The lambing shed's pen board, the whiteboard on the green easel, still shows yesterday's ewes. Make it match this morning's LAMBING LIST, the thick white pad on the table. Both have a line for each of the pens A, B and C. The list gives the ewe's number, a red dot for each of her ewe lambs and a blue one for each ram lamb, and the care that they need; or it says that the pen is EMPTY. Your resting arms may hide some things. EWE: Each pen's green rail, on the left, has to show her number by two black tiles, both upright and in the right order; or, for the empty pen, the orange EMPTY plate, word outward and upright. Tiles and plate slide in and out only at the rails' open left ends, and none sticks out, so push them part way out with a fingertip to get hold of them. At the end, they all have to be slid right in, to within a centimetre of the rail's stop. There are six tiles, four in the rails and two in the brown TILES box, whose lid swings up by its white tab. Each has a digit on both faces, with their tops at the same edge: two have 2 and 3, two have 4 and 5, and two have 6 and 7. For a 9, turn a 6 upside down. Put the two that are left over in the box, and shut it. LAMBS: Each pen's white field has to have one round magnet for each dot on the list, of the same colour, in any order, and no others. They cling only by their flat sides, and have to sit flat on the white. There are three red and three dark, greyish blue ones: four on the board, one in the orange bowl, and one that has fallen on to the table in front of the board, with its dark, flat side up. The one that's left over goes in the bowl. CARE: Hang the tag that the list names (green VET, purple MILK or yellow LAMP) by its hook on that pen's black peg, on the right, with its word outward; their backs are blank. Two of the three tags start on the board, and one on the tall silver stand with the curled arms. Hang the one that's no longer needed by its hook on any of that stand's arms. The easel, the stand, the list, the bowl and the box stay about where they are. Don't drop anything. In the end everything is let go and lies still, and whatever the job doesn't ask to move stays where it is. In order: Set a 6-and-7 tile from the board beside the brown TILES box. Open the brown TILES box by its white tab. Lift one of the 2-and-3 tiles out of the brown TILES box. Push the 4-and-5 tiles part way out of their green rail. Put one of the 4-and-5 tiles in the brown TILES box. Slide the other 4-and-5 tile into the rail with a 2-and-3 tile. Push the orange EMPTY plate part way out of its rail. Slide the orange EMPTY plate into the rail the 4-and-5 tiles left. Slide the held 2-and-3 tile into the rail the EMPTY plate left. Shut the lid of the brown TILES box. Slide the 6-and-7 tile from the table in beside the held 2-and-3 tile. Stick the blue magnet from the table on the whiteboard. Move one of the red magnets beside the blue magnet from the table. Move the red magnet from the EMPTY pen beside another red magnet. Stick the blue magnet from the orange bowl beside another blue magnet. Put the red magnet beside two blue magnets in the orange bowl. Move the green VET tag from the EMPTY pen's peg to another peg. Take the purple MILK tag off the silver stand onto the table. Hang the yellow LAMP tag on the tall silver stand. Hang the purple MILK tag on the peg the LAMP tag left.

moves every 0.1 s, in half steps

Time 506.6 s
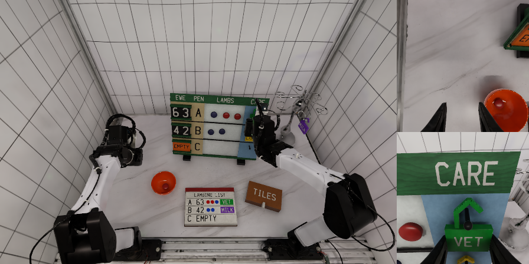C550 R561656403512531594599498488051 L431679368500587550600500500038

R496512503
R498512502
R498510502
R498508502
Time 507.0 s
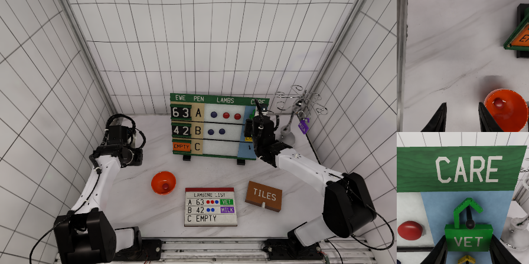C550 R561657404512531594599498488051 L431679368500587550600500500038

R500504500
hold
hold
hold
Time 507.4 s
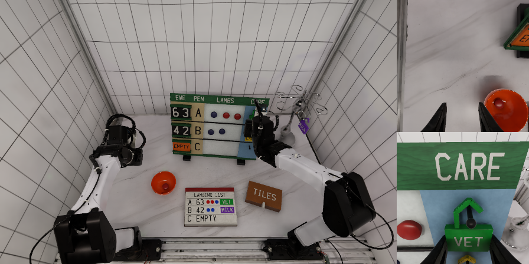C550 R561658404512532594599497488051 L431679368500587550600500500038

R500500500500500500520
R500498500500500500520
R500498500500500500514
hold
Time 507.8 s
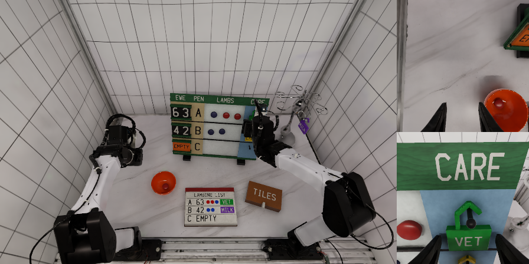C550 R561658404512531594599497488069 L431679368500587550600500500038

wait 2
R499492478
R496486454
R522480428502498502500
R548470411503496504500
R594476420505494503487
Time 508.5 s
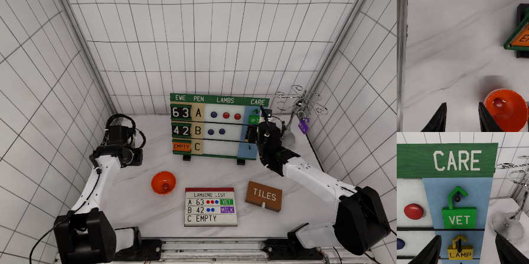C550 R563656395510531594599498490069 L431679368500587550600500500038

R622488437505490503487
R631506452504486499485
R611514456504480499492
R588508462506476499489
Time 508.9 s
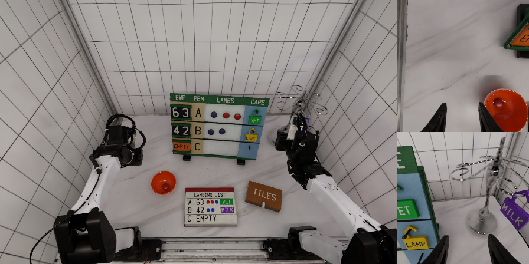C550 R592656385513529595599500486048 L431679368500587550600500500038

R578502465508474499492
R573496470512474498495
R573496470512476496500
R555498492512476496500
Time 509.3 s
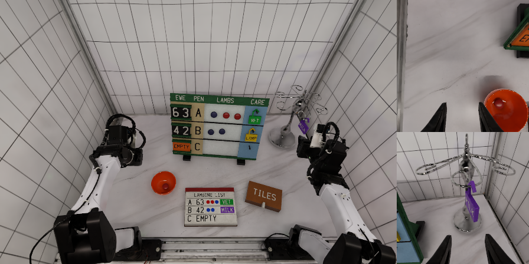C550 R611659379512527596599501488043 L431679368500587550600500500038

R540496513512476496500
R509498535510478497500
R492496544508482497500
R484478532512486496500
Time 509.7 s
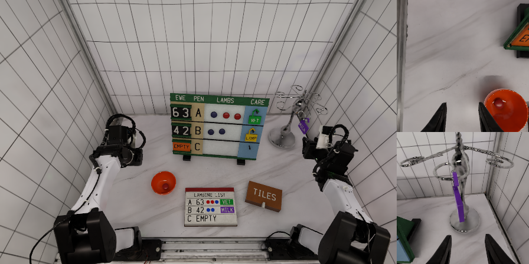C550 R616664383505528596600502494043 L431679368500587550600500500038

R489464522513492494500
R490456514513492494500
R489460512512494496500
R491466509510494497500
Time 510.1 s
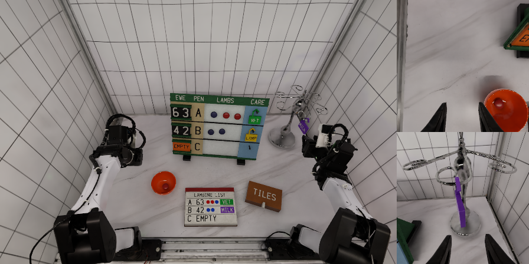C550 R616662384504525597600501495043 L431679368500587550600500500038

R491470507508496497500
R493476507506496497500
R494484503
R498494500
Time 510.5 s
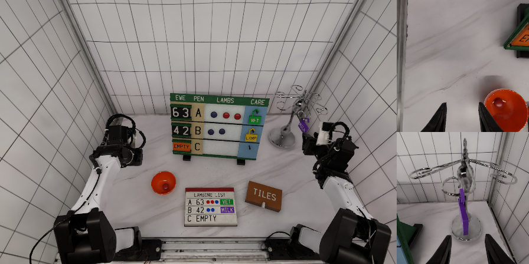C550 R615659385503522597600500497043 L431679368500587550600500500038

hold
hold
hold
R496506513500506500500
R494512527500512502500
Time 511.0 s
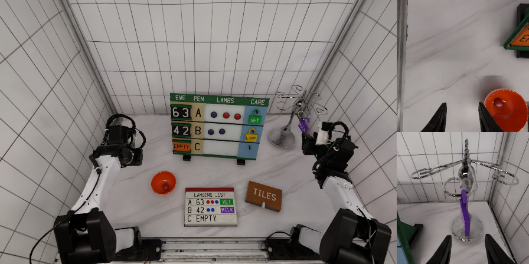C550 R614659386502522598600500498043 L431679368500587550600500500038

R499514536500512502500
R511516539498514502500
R521508535500514502500
R521500535502512502500
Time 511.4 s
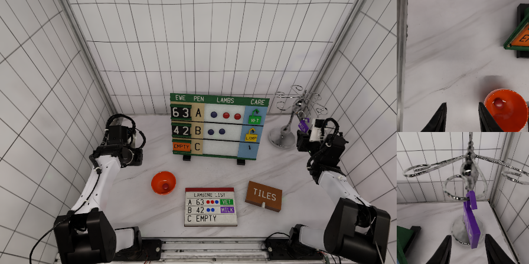C550 R613662392504524597600499496043 L431679368500587550600500500038

R515498524504508501500
R512498513503508504500
R511498505503506504500
R508500503501506504500
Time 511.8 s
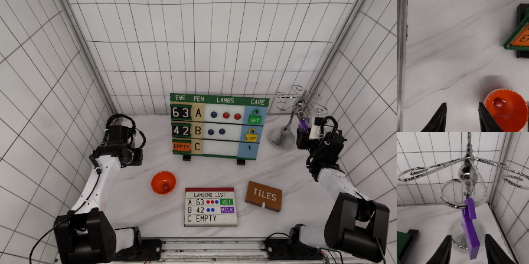C550 R613661394505522597600499495043 L431679368500587550600500500038

R508500503501506504500
R508502503501506504500
R506502501
R504502501
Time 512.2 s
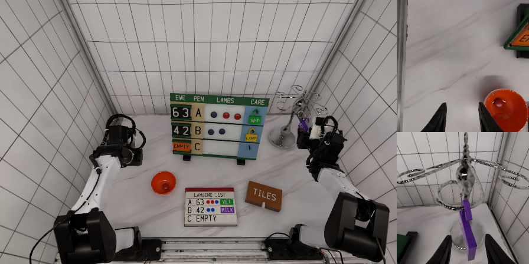C550 R614661394507522597600500493043 L431679367500587550600500500038

hold
hold
hold
hold
hold
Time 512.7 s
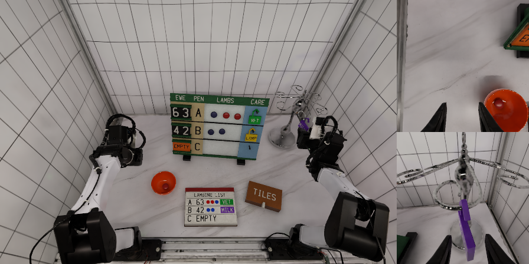C550 R614661394507522597600501492043 L431679367500587550600500500038

R500502500500500498460
R500502500500500498460
R500502500500500498479
R500504498498500500493
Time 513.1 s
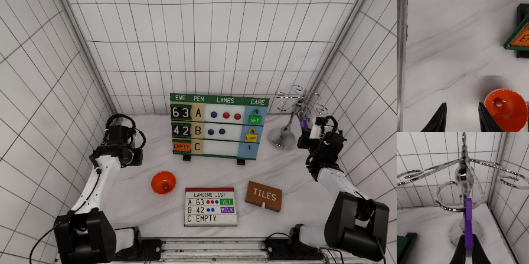C550 R614661394507522597600500492007 L431679367500587550600500500038

R500504498498500500493
R500502498498500500493
R500494502500500500493
R501484504502500500493
R501480510504500499493
R500476516
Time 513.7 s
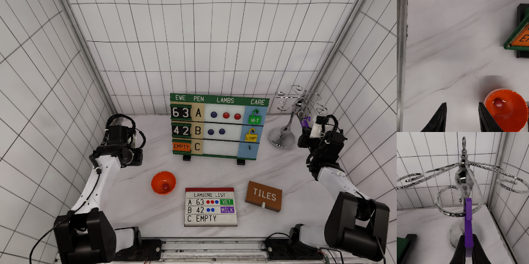C550 R614660395508521598600500492007 L431679368500587550600500500038

R500486512
R499492508
hold
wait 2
R501500510
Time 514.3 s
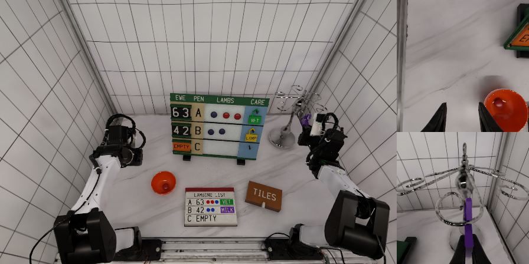C550 R615658396508520598600500492008 L431679367500587550600500500038

R503500520
R503502524
R503502524
R502508516
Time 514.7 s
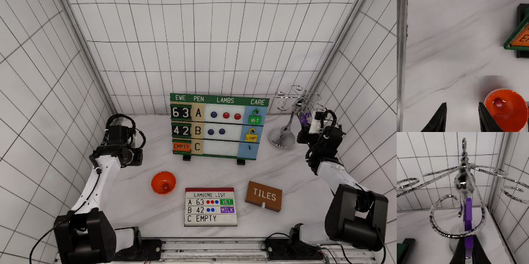C550 R615659400507521597600500493008 L431679367500587550600500500038

R504514512
R503518508
R501522504
R500530500
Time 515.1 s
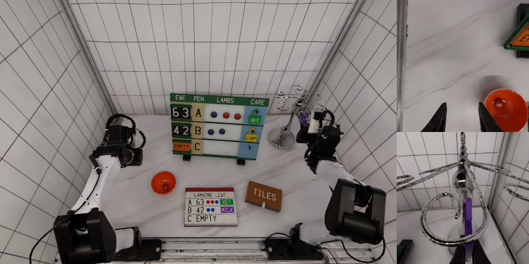C550 R615662401507521598600500492008 L431679367500587550600500500038

R499540496
R499546496
R497544496
R497528496
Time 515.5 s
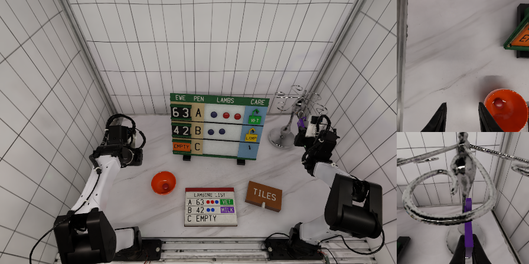C550 R615668401507522597600500492008 L431679367500587550600500500038

R499514494
R499504494
R499504494
R499510494
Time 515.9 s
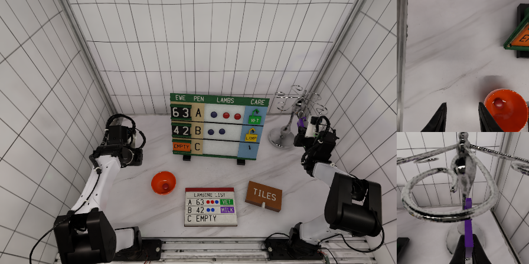C550 R616668402507520598600500492008 L431679367500587550600500500038

R499510492
R499510494
R499506496
hold
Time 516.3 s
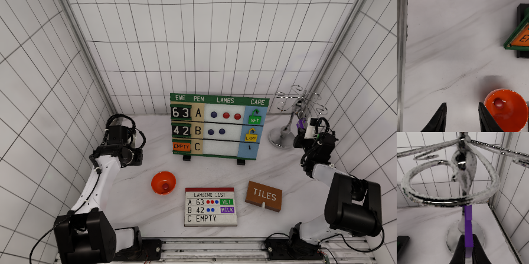C550 R615669401507520598600500492008 L431679367500587550600500500038

hold
hold
hold
hold
R499506476
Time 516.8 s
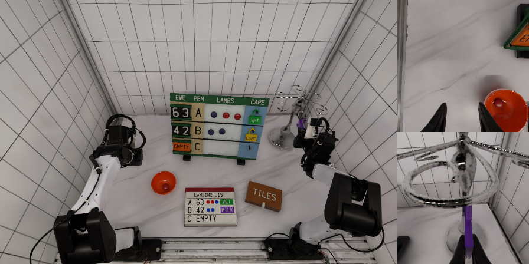C550 R615669401508520598600500492008 L431679367500587550600500500038

R495510452
R492510426
R494496416506498499493
R481502420493486509493
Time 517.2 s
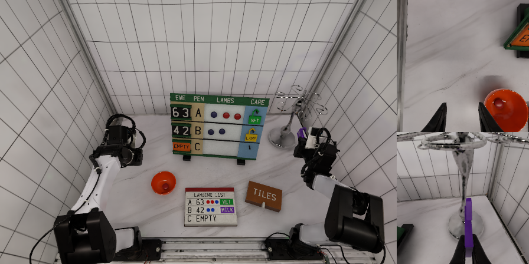C550 R614673391508522597600501491007 L431679367500587550600500500038

R466520428479472521493
R448540445459462538493
R433564453444456550493
R426572458436454559493
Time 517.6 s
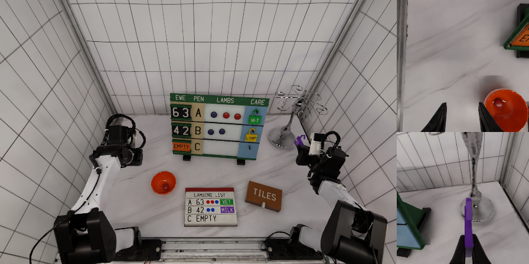C550 R610677381491536593599516504007 L431679367500587550600500500038

R424564458434456564493
R425564454428460566493
R422562448427464569493
R421556442427470569493
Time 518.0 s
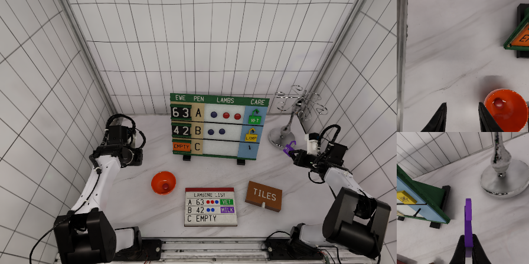C550 R601686378463557574588546508008 L431679367500587550600500500038

R423550438427474569493
R425544436424476567493
R427538437424478567493
R429536437424482563493
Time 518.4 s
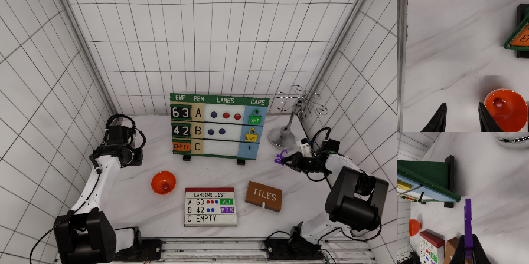C550 R594696372441565547571570493008 L431679367500587550600500500038

R428534435424484561493
R438540444436488551493
R447546455451490541493
R463542467472494528493
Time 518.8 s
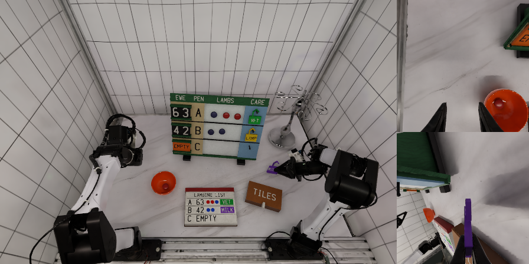C550 R588707366427563525557577472008 L431679367500587550600500500038

R473534480485496520493
R480526487494496515493
R482526488496496515493
R482514488498496512493
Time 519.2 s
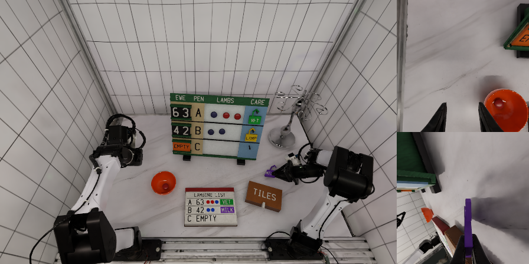C550 R587713366425562523555578470007 L431679367500587550600500500038

R482502488498498512493
R482492488498498512493
R484492486495498511493
R484492486495496511493
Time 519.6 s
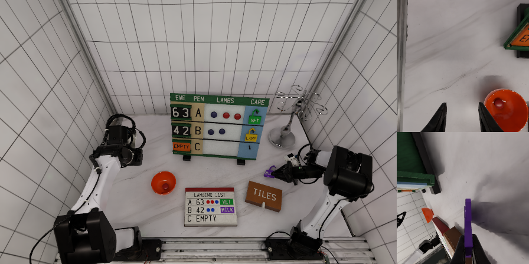C550 R587714366424561523555579471008 L431679367500587550600500500038

R484492486495496511493
R484492486495498511493
R486494488495498509493
R491496491495500507493
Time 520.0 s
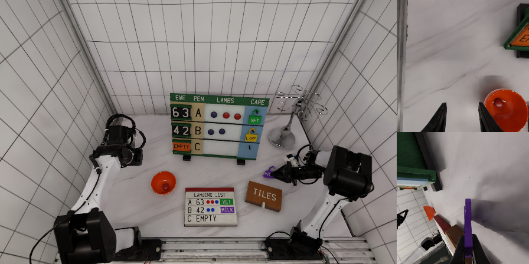C550 R585713365422559522553580471008 L431679367500587550600500500038

R495496495
R497498496
hold
hold
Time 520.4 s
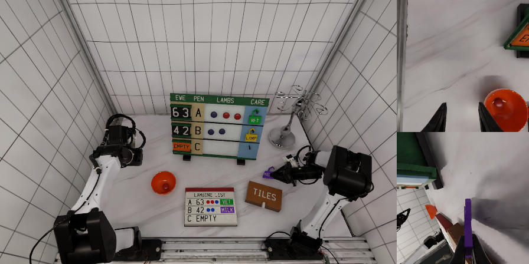C550 R585712364421558521551580470008 L431679367500587550600500500038

hold
R502500502500500500517
R502500502500500500517
R502500502500500500514
hold
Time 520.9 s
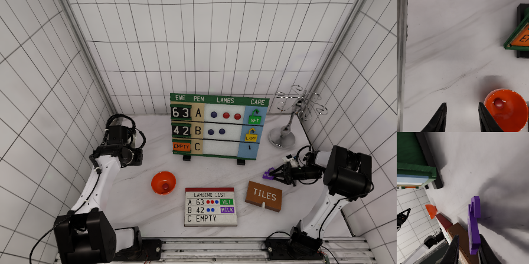C550 R585712364421558521551580469023 L431679367500587550600500500038

hold
hold
R522486497
R539472493
R550448493511498488506
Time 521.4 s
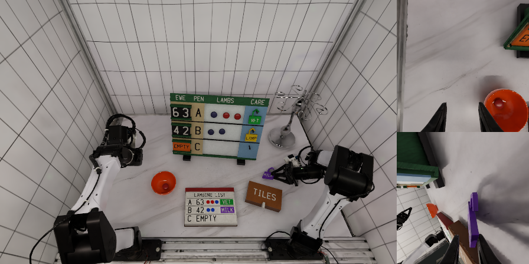C550 R587710364421557522550581470024 L431679367500587550600500500038

R548432493519496477506
R510426501534492457514
R484422514548490441511
R463432527557494432516
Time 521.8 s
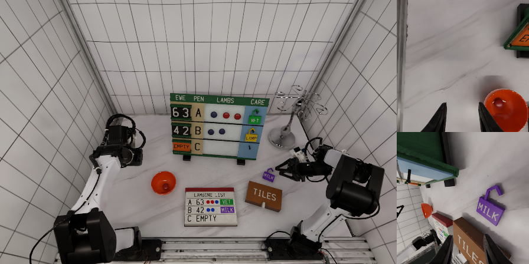C550 R587699363430565529565575487041 L431679367500587550600500500038

R455448539557500432510
R463458552559512431515
R468454563563522433510
R474446572572532434515
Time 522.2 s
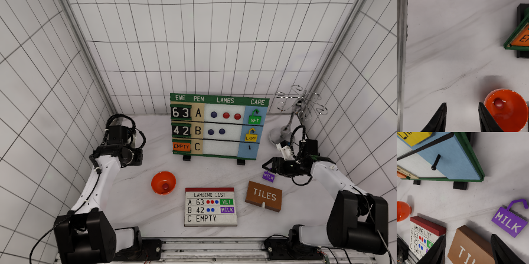C550 R574693364450575544585551510060 L431679367500587550600500500038

R476436578576538439509
R481428579579546445510
R485418581584552450505
R487408581587558458500
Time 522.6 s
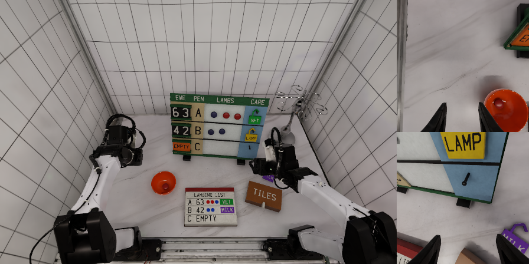C550 R563690369473569567596520518071 L431679367500587550600500500038

R490400576590562463500
R500400587585564474500
R507408592580564481500
R522422588564554493500
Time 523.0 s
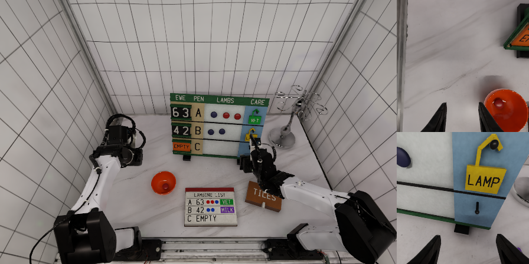C550 R556688378497551586600495506071 L431679367500587550600500500038

R531424578551542503500
R528416559542530510500
R520414544538522513500
R516424530532518512500
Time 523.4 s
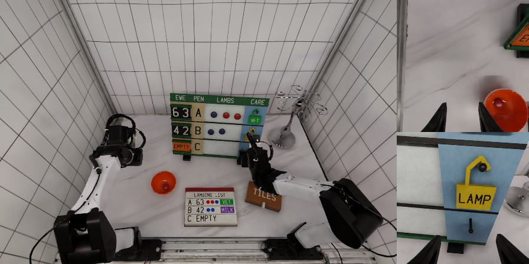C550 R558686384505542591600493497071 L431679367500587550600500500038

R515436522526516511500
R515444520524514511500
R515444518522514511500
R512450516519512509500
